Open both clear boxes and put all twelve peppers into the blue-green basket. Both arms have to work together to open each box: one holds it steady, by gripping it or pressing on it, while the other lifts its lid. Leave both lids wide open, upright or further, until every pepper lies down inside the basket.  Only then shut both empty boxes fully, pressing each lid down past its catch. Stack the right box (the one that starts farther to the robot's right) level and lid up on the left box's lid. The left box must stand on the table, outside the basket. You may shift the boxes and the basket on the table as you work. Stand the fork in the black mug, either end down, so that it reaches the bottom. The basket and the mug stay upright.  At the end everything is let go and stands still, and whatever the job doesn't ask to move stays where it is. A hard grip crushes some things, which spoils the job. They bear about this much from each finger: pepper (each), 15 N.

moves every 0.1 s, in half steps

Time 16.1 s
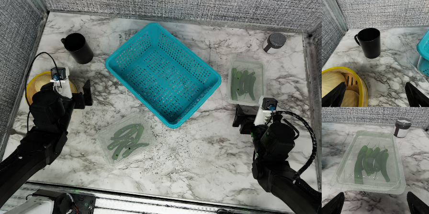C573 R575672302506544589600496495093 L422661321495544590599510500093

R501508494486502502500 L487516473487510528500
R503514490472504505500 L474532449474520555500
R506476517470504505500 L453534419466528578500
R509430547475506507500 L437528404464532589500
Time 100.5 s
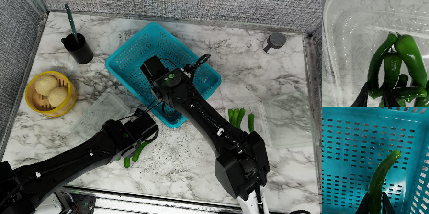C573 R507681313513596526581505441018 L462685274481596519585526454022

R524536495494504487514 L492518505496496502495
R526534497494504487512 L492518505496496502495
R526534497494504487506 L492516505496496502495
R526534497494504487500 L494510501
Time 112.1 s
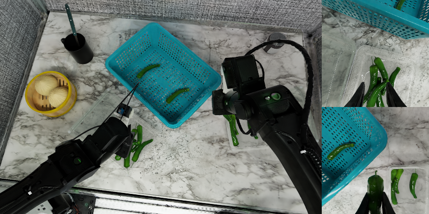C573 R543651300499593536600499506017 L470669278529585544591490459033

L502496500
L500496500
L502496500
hold
hold
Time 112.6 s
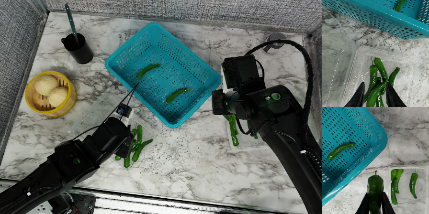C573 R543651300499593536600499506017 L470669278530584545590490459033

hold
R493508509494526503500 L502512498494496501495
R486512516491550505500 L505524493488492501495
R452520542489568507500 L505542493485492506495
R430534558489578507500 L504554496483496512500
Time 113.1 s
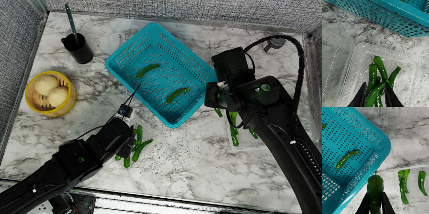C573 R536650305500593536599504488017 L470673277527587541592490461027

R410552558491582505500 L502554498483498514500
R403560551492584505500 L504550500485498514500
R402580543494574501500 L506540501487500511500
R402598541496564498500 L506534503489500509500
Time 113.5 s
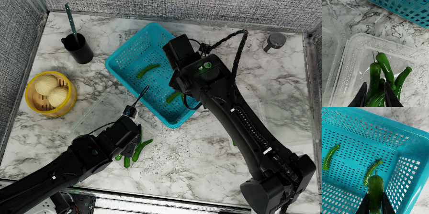C573 R517656315505594534591510460017 L469680277520591535593494463027

R429620532491548491500 L504528502491500509500
R457634525487538487500 L504528502491500509500
R493622513486526483500 L502528500491500507500
R517604506486520481500 L502530498491500509500
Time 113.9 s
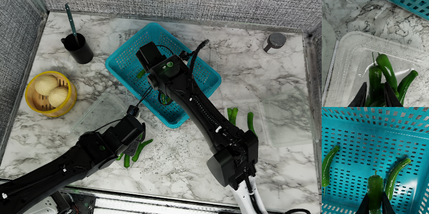C573 R503675321511595529583508444017 L470684277516593532593497463027

R528582499488514481500 L500530498491500509500
R527570503490510483500 L502528498491500507500
R526554499490508485500 L500520498493500507500
R526542497492506487500 L500514496494500505500
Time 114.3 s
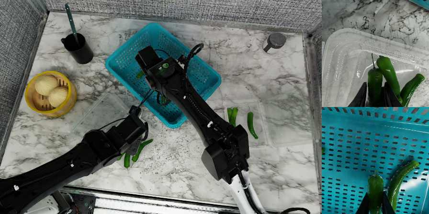C573 R503682322514596526581504442017 L470687277514594530593498463027

R528532495492506487512 L498510496496500504495
R528528495492506487512 L498512496496500504495
R528528495492506487507 L496512496496500504495
R528530495494506487500 L496512496494500505495
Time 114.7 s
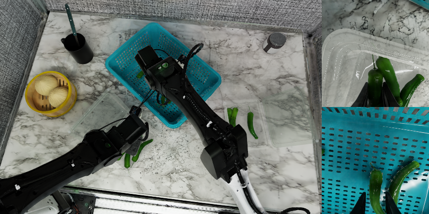C573 R503682322515595526581503441028 L471687277514595529593498463020

R527530493493504489500 L496510496496500502495
R519522492495504491500 L496508496
R513516492495502494500 L493506495
R508512495 L493506495
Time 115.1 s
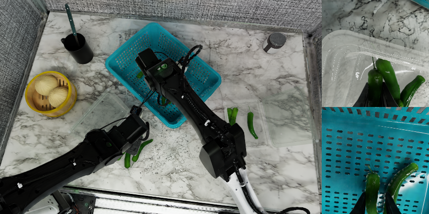C573 R505685321519595524580500440028 L471687278514595529593498463018

R506508495 L493506495
R502504498 L493506495
L495506494
L495506494
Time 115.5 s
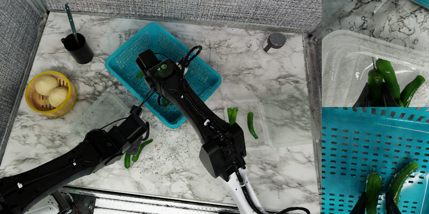C573 R506686321520595523580498440028 L471687278514595529593498463018

L495504494
L495504494
L497504494
L497504494
L495504494
L495504494
L496504496
L496504496
R496476500504498504500 L498488498502500498500
R494454499507496505500 L498474498505500493500
R507414491511490507500 L498448498513500487500
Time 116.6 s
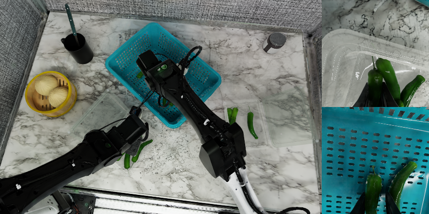C573 R506686320521595522580496441028 L470687276514595529593498462018

R517370486515484508500 L500424502520500478500
R542332481521474510505 L498410502522502477500
R561314485525468509505 L496408498522504479500
R590338478525458503500 L487406506513506490500
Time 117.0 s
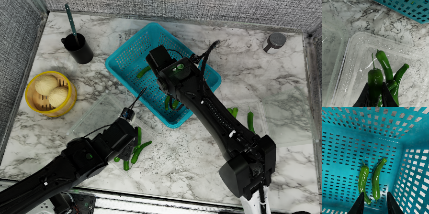C573 R515667315517594528586500448032 L468677274522591535592492461018

R606366476522452498500 L477406513506508501500
R619404467519444488500 L477394531501510510500
R621424468518440484500 L482380540499512512500
R623450464516438480500 L481378544495512513500
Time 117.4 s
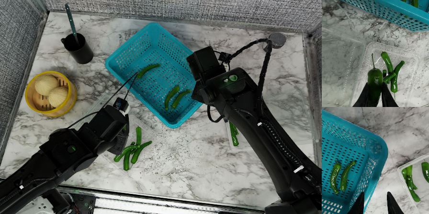C573 R539656306518593533594494467032 L464662279519592533591496459018

R623466462513436476500 L474390541490512517500
R622494456507444477500 L468396542492510515500
R617516453504450477500 L469394546495508511500
R600538457496464482500 L471400544500504504500
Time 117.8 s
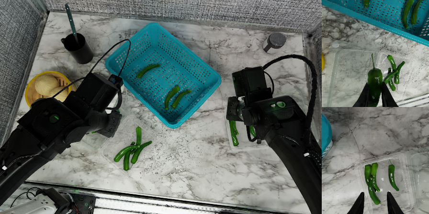C573 R563659294522592532597481487032 L460646287513595529591500459018

R584550462492476487500 L475408545506500499500
R555540484493484493500 L480428534508500499500
R534532494496490498500 L485440532510500497500
R509508509504492502500 L494456523510500497500
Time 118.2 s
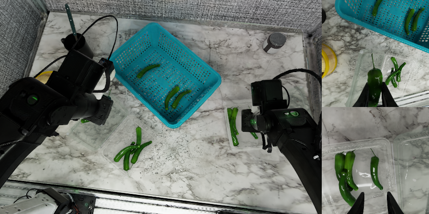C573 R574668288526593525597475493032 L456638292512595529592500460018

R497502512506492503500 L500466518509502495500
R491498511506492503500 L506472513509502495500
R491496511506494503500 L506472515509502495500
R491496509506494503500 L506472517511500495500
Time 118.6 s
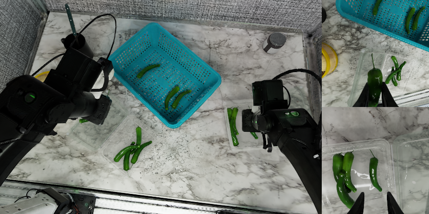C573 R575668289526593525597475494032 L456638292512595528592500460018

R491496509504496504500 L506472519511500495500
R493496507504496504500 L506474517511500495500
R494496505 L506482513510500497500
R494496505 L503490510506500497500
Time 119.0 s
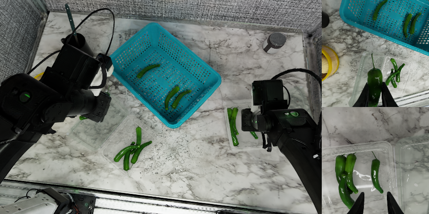C573 R574668289524593527597476495032 L456635294513594531592500460018

R498496500 L503494506
R498494500 L502494504
R500494500 L502496502
R500494500
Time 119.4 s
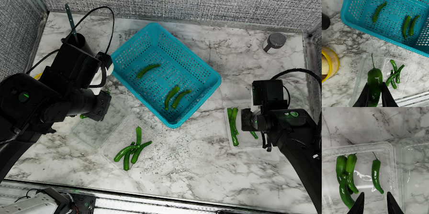C573 R574668290524593527597476495032 L457634294514594532591500460018

R500494500
R500496498
hold
hold
hold
